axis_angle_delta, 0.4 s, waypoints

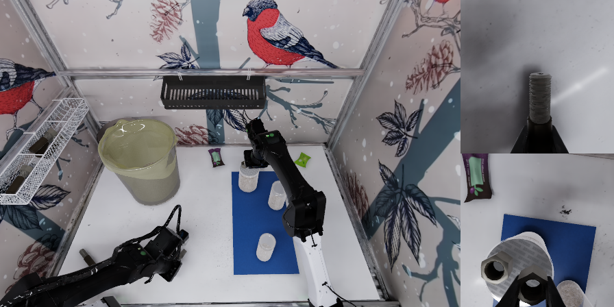R 522 -132 153, 38 6 -92, 13 -99 -1, 26. L 175 162 23, 24 -17 -96, -55 -84 2, 21. Camera -83 -33 894, 67 0 -75, 0 -100 0

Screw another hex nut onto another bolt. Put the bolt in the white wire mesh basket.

right position: -8.4 2.9 7.0; rotation: 0.00 -0.44 0.90 36.0; gripper: 0.0
left position: 3.8 -0.9 9.0; rotation: -0.18 -0.54 -0.82 25.4; gripper: 0.0
